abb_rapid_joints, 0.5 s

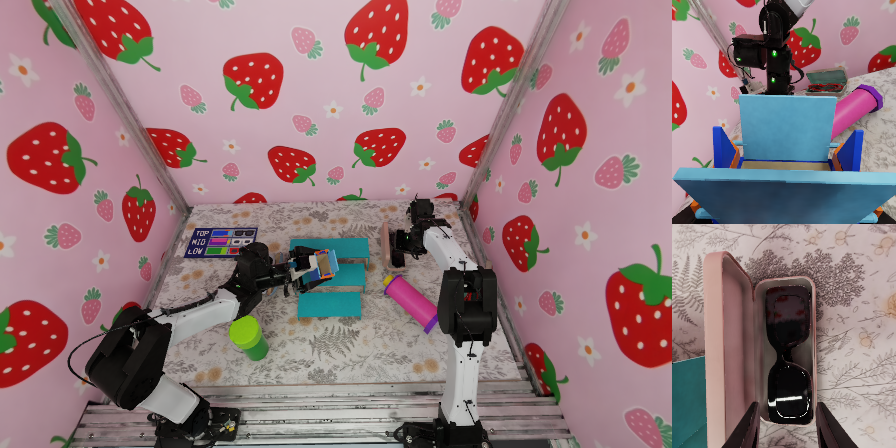R joints 7 127 104 -42 -7 9, 525 -231 83, 41 17 -89, 1 -98 -18, 41. L joints -26 92 49 31 41 33, 348 14 222, 38 -91 -16, -87 -28 -41, 72. Camera -77 -64 900, 64 6 -76, 7 -100 -2
T_ROB_R: MoveAbsJ [6.6,126.8,104.5,-42.5,-6.6,8.8], vmax, fine, tool0;
T_ROB_R: g_MoveTo 40.9;
T_ROB_L: MoveAbsJ [-26.2,91.6,48.7,30.9,41.3,33.1], vmax, fine, tool0;
T_ROB_L: g_MoveTo 71.6;

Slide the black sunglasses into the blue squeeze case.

T_ROB_R: g_MoveTo 39.8;
T_ROB_L: MoveAbsJ [-26.5,90.0,49.3,35.0,42.7,34.2], vmax, fine, tool0;
T_ROB_L: g_MoveTo 31.7;
